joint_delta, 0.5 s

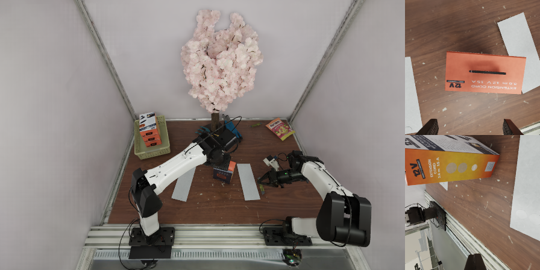R joints -9 77 48 -68 -53 -13, 205 -199 141, 5 80 -59, 3 -60 -80, 1. L joints -53 103 104 -72 -7 -33, 262 -2 217, 28 -18 -94, -33 -94 8, 61. Camera -120 59 887, 64 2 -77, 0 -100 -2

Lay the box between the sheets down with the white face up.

R500500500500500500501 L472522532526431526499
